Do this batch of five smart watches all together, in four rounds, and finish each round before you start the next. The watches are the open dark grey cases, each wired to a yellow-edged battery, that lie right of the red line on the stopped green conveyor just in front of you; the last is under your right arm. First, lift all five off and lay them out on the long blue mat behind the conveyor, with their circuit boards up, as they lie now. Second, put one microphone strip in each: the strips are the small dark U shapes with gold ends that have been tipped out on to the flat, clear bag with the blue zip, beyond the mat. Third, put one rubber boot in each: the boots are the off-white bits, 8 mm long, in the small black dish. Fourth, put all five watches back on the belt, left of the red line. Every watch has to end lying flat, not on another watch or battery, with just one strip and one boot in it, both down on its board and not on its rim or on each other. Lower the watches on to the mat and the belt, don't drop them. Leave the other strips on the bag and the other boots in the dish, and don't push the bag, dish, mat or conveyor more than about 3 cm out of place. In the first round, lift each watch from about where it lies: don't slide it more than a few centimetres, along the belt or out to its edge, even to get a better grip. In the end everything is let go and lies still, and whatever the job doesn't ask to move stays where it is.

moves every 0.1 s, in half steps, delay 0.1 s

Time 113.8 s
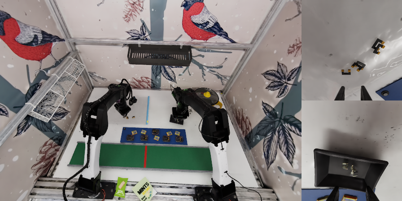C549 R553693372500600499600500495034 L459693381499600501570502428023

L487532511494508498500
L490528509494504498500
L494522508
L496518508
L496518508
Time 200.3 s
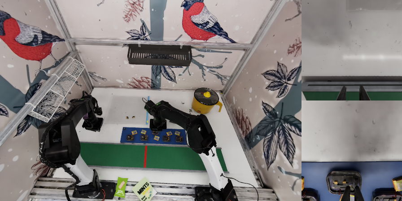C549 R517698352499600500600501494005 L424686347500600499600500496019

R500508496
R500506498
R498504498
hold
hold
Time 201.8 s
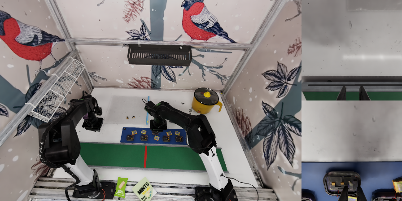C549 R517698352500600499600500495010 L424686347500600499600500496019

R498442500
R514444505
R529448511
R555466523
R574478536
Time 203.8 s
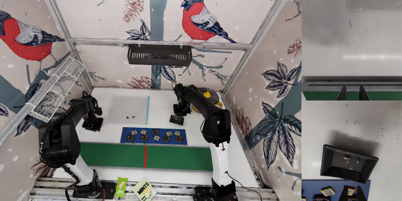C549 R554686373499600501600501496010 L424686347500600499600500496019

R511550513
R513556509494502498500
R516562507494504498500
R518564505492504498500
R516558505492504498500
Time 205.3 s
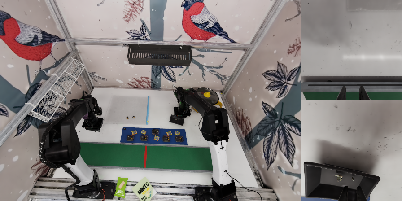C549 R556695374500600499600500495010 L424686347500600499600500496019

R498496500
R498496500
R498496500
R498496500
R500496500
R500496500
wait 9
R500504500
R502510502
R504516502
R504518502
R504522500
R504524500
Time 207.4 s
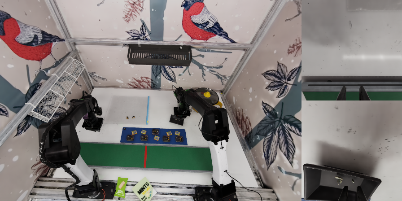C549 R556696375500600500600500496010 L424686347500600499600500496019

R504522502
R504520502
R504516504
R504516502
R504516500
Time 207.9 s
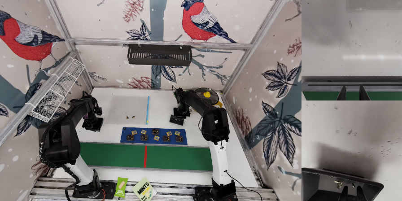C549 R556698375499600500600501496010 L424686347500600499600500496019

R504516498
R504516498
R504512498
R502508500
R502508500
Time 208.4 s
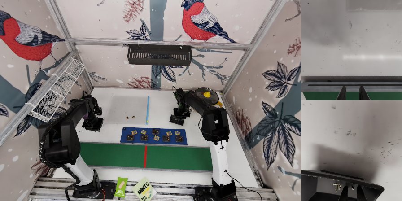C549 R557699375499600500600501496010 L424686347500600499600500496019

R502508498
R500506498
R500506498
R500504498
hold
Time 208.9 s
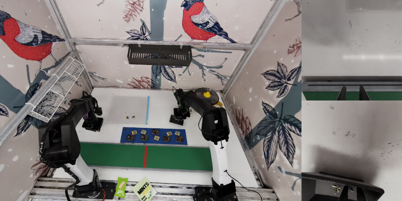C549 R557699375500600500600500496010 L424686347500600499600500496019

hold
hold
R500500500500500500490
R500500500500502500490
hold
hold
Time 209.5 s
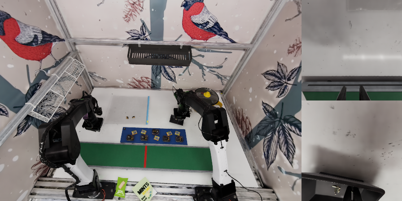C549 R557699375499600500600501495002 L424686347500600499600500496019

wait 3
R500484500
R500466500
R500446500
R500428502
R489428491
R481432473
R465444450
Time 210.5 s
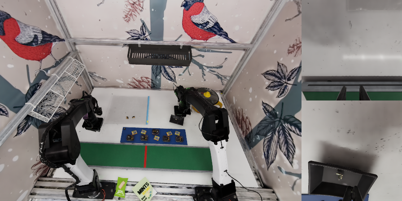C549 R557693375500600499600500495002 L424686347500600499600500496019

R449446437
R438446433508498502499
R433448439512498503499
R433456447514502505499
R437462447512504505499
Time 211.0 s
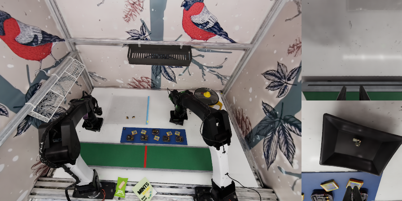C549 R548691361502600494600498496002 L424686347500600499600500496019

R435464445512504505499
R433464443512504505499
R435464443512504505499
R441478451512504505499
R450488461512504507499
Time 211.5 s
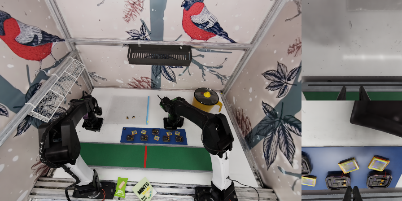C549 R537691348503600494600497496002 L424686347500600499600500496019

R460496470512504507499
R465494480512504507499
R465486488512502507499
R470482498513502509499
R478484503512502507499
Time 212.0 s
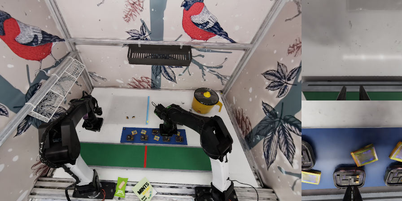C549 R531696341503600494600497495001 L424686347500600499600500496019

R484488503510500507499
R486488503510500507499
R486490503510498505499
R486490503508498506499
R484486503508498506499
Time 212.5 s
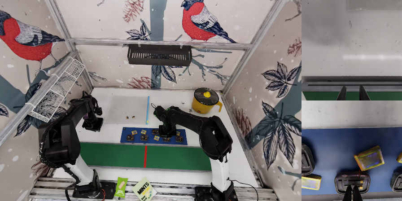C549 R531698341502600496600498494001 L424686347500600499600500496019

R486484503508498506499
R488482501508498506499
R488482501506498504499
R488478501506498504500
R488478501506498504500
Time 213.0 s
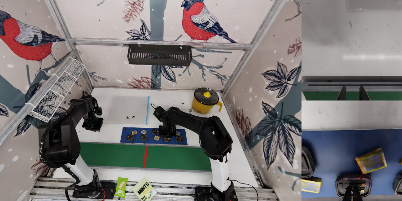C549 R530699341502600496600498494001 L424686347500600499600500496019

R488478503506498504500
R492478504506500504500
R496482506506500504500
R498488506
R498496504
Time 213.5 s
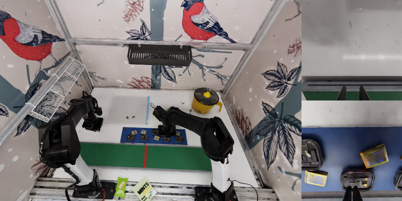C549 R529697341500600499600500494001 L424686347500600499600500496019

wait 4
R500508500
R498514496502500502500
R498514496
R502518494
R502514496
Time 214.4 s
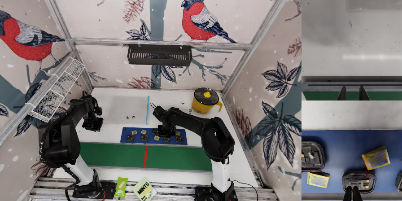C549 R529697341499600501600501494001 L424686347500600499600500496019

R502512496
R504512494
R506512492
R506512492
R506510492
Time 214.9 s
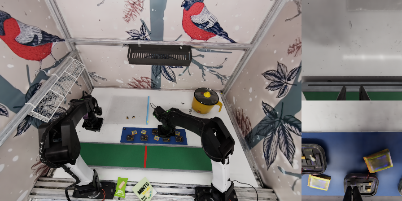C549 R528698342498600502600502495001 L424686347500600499600500496019

R506508492
R506508492
R506508492
R502504496
hold
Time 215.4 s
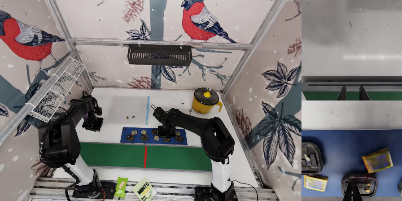C549 R529699341499600501600501494001 L424686347500600499600500496019

hold
hold
R500500498500500500514
R500500498500500500509
R500500500500500500506
hold
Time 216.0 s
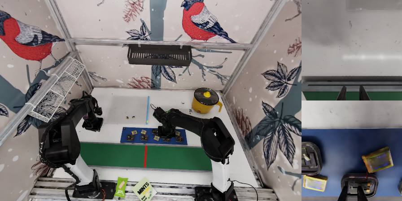C549 R529699341499600501600501494010 L424686347500600499600500496019

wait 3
R500486500
R500474500
R502460502
R500446506
R503446518502492502500
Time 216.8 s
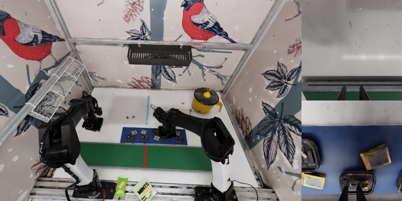C549 R529698340500600500600500494010 L424686347500600499600500496019

R509452526502484502500
R524466539500468500500
R533478550500454500500
R541488562498446498500
R543500566498440498500
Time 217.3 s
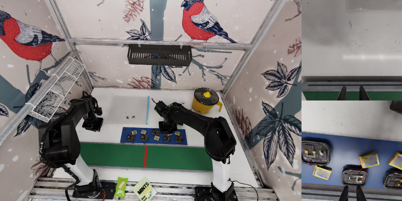C549 R531690346498600502600502508010 L424686347500600499600500496019

R541512562494436496500
R541514558494434494500
R539510560494434496500
R539508560494434496500
R541508560494434496500
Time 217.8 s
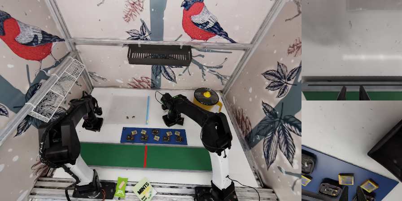C549 R538690360498600502591501541010 L424686347500600499600500496019

R543512558494434496500
R543516552492434496500
R538516544492440496500
R530516532492450496500
R525518523492456496500
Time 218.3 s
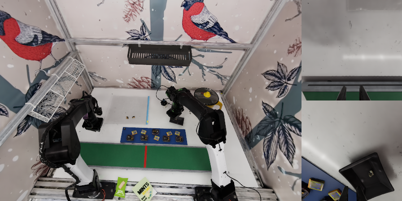C549 R544690372499600503572499569010 L424686347500600499600500496019

R523520519492460498500
R521522517492466498500
R521522517492470498500
R519520513492476498500
R516524509492476498500
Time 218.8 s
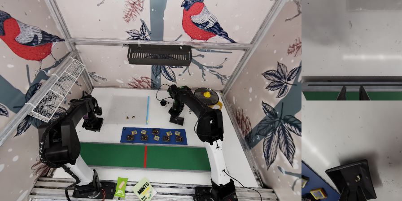C549 R547691376500600502557498582010 L424686347500600499600500496019

R514528505492478498500
R514530505492478500500
R512528505494484500500
R510522505494490500500
R508518504496494500500
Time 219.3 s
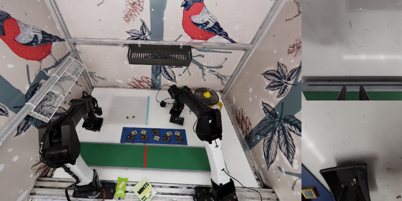C549 R548693377501600501547499588010 L424686347500600499600500496019

R506518504
R506518504
R506518504
R506516504
R504510502
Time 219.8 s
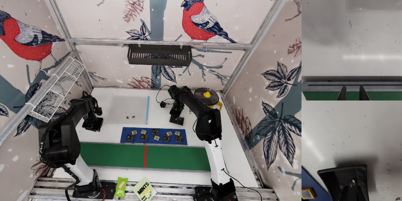C549 R549695377502600499545500589010 L424686347500600499600500496019

hold
R496496502
R496496500
R496498498
R498500496
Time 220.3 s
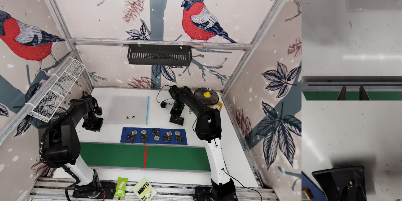C549 R549695378501600500545500589010 L424686347500600499600500496019

R498502496
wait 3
R500508498
R500514498
R500520498
R500522498
R500524498
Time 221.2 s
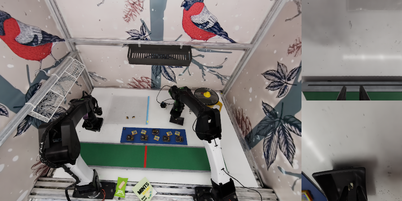C549 R549696378501600499545500589010 L424686347500600499600500496019

R500524500
R500520500
R500516502
R500514502
R500514500
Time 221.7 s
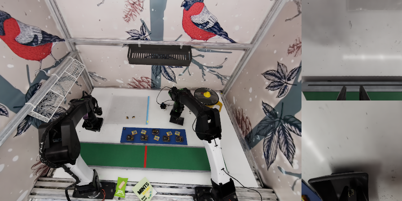C549 R549698378501600499545500589010 L424686347500600499600500496019

R500512498
R500510498
R500510498
R500510498
R500506498
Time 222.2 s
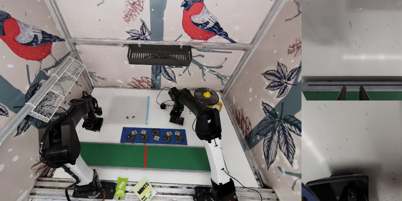C549 R549699378501600499545500589010 L424686347500600499600500496019

hold
hold
hold
hold
R500502500
R502504500
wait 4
R500500500
R502496498
R502498498
hold
hold
hold
R502488498
R500478498
R500466498
R500456498
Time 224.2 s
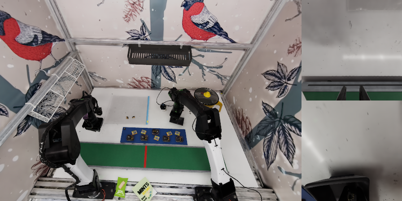C549 R549699378501600499545501589010 L424686347500600499600500496019

R498448502
R498446504
R500458500
R502474498
R502488494
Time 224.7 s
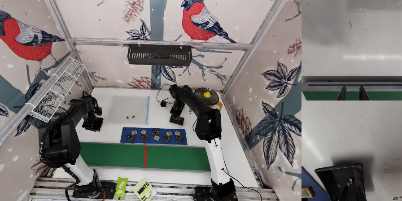C549 R549693378501600500545500589010 L424686347500600499600500496019

R502488498
R500488500
R500488502
R498490502
R498492502
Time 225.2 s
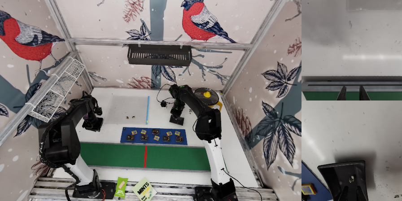C549 R549692378501600499545501589010 L424686347500600499600500496019

hold
hold
hold
hold
hold
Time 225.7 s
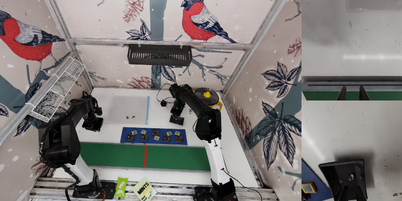C549 R549691378501600499545501589010 L424686347500600499600500496019

hold
R502514502
R502524502
R502530500
R502532498
R500526502
R500522504
R500518504
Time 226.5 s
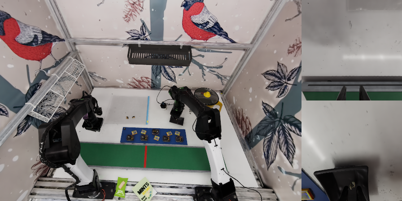C549 R549696377501600498545501589010 L424686347500600499600500496019

R500520502
R500518502
R500516500
R502514498
R502512500
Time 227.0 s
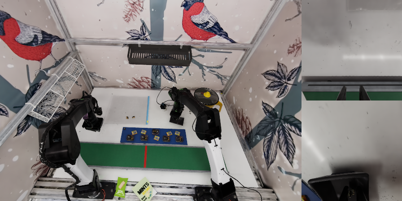C549 R549698378501600499545501589010 L424686347500600499600500496019

R502508500
R502508500
R502506498
R502506498
R502506498
R502506498
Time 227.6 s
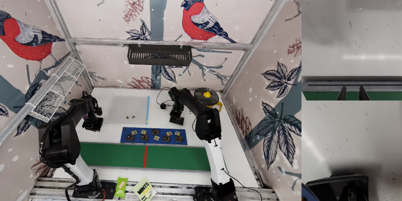C549 R549699378501600499545500589010 L424686347500600499600500496019

R502504498
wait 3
R502498498
R504496498
R504498498498500500490
R504498498498500500490
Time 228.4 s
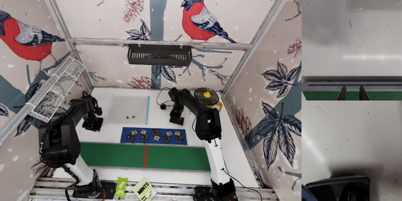C549 R549699378501600499545501589006 L424686347500600499600500496019

R504500498
R504498498
R504488498
R504478498
R502466500
R502456500
R500454502
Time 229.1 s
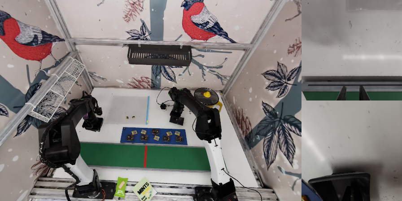C549 R549697378501600499545501589003 L424686347500600499600500496019

R502460496
R504472494
R504486494
R504496494
R502498496
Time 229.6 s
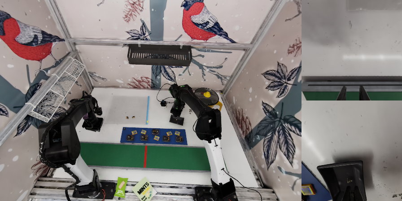C549 R549692378501600500545500589003 L424686347500600499600500496019

R502496498
R500494500
R500494500
hold
hold
